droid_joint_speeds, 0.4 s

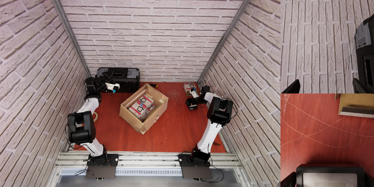R joints -19 124 87 -33 -16 -28, 470 -420 24, 39 14 -91, 21 -98 -6, 93. L joints 9 95 63 34 44 92, 491 262 324, 82 -58 4, 6 3 -100, 77. Camera -128 71 893, 63 -1 -78, 0 -100 2

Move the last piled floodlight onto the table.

[0.00, 0.00, 0.00, 0.00, 0.01, -0.01, 0.00, 0.00, 0.00, 0.00, 0.00, 0.00, 0.00, 0.16]
